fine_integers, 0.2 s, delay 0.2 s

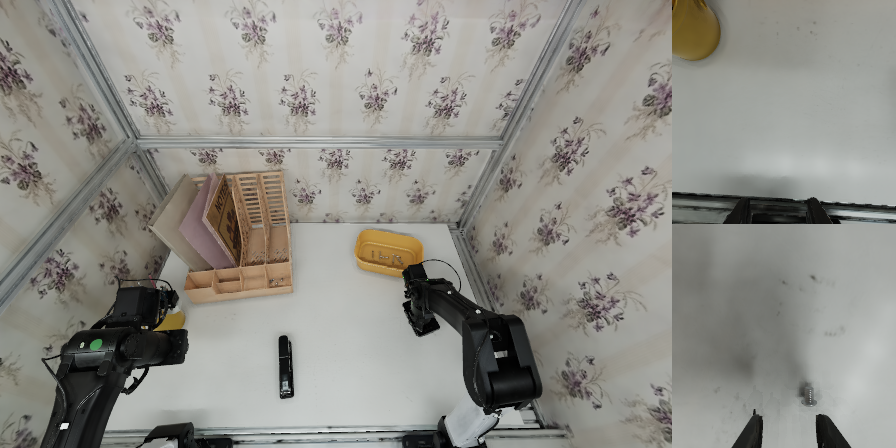R 304 -298 35, 8 -17 -98, -95 -30 -2, 28. L 181 314 211, 33 3 -94, 7 -100 -1, 28. Camera -63 -26 883, 68 -3 -73, -2 -100 2
30356,-29773,3483,24480,-17996,2536,2792,18105,31437,21070,-30746,-1095,-5275,2805

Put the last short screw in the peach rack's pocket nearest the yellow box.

29132,-30062,3353,24282,-17788,2316,2830,18088,31434,21059,-30751,-1107,-5267,2758
